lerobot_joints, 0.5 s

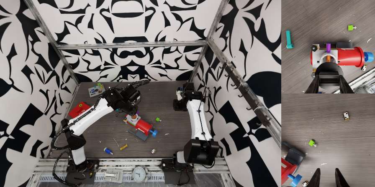R joints -7 81 83 -73 -8 -4, 302 -315 216, 33 9 -94, -1 -99 -10, 23. L joints -54 109 120 -79 -7 -18, 266 -24 250, 31 -22 -92, -55 -84 1, 31. Camera -133 -87 921, 62 1 -78, 0 -100 -2
{"right_j1.pos": -6.9, "right_j2.pos": 81.0, "right_j3.pos": 82.7, "right_j4.pos": -72.8, "right_j5.pos": -7.8, "right_j6.pos": -3.8, "right_grip.pos": 25, "left_j1.pos": -53.7, "left_j2.pos": 108.6, "left_j3.pos": 120.5, "left_j4.pos": -78.5, "left_j5.pos": -7.2, "left_j6.pos": -18.4, "left_grip.pos": 35}

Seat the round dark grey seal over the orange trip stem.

{"right_j1.pos": -6.9, "right_j2.pos": 81.0, "right_j3.pos": 82.7, "right_j4.pos": -72.8, "right_j5.pos": -7.8, "right_j6.pos": -3.8, "right_grip.pos": 25, "left_j1.pos": -53.6, "left_j2.pos": 107.6, "left_j3.pos": 116.1, "left_j4.pos": -75.6, "left_j5.pos": -7.2, "left_j6.pos": -18.4, "left_grip.pos": 0}
